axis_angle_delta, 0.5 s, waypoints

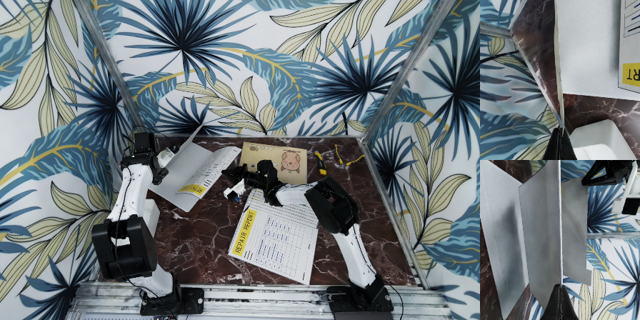R 428 140 138, 36 93 -8, 5 7 100, 1. L 406 400 191, 50 26 -83, -51 -68 -52, 2. Camera -105 79 896, 62 0 -79, -1 -100 -1

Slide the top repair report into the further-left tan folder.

right position: 3.0 6.1 -9.0; rotation: -0.82 0.57 0.01 17.9; gripper: 0.0
left position: 0.0 0.0 0.0; rotation: 0.69 -0.58 0.44 0.1; gripper: 0.0
